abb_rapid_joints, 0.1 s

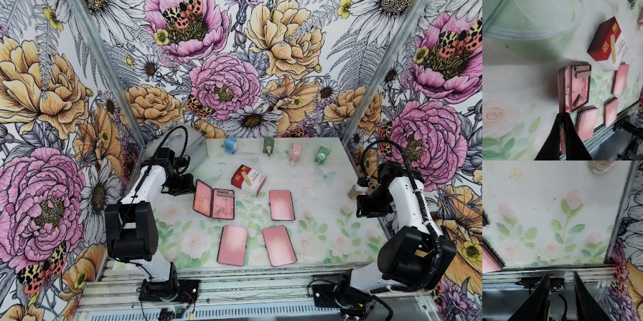R joints -20 88 78 -81 0 -21, 242 -394 154, -1 0 -100, 0 -100 0, 33. L joints 6 94 73 -56 27 -2, 343 263 123, 23 -44 -87, 2 -89 45, 6. Camera -130 66 885, 64 0 -76, 3 -100 2
T_ROB_R: MoveAbsJ [-19.9,87.5,78.5,-80.7,0.0,-21.2], vmax, fine, tool0;
T_ROB_R: g_MoveTo 32.7;
T_ROB_L: MoveAbsJ [5.8,94.5,72.7,-55.6,27.2,-1.5], vmax, fine, tool0;
T_ROB_L: g_MoveTo 6.3;

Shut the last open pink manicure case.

T_ROB_R: g_MoveTo 31.8;
T_ROB_L: MoveAbsJ [-1.0,97.1,81.2,-62.3,7.4,-0.5], vmax, fine, tool0;
T_ROB_L: g_MoveTo 2.2;
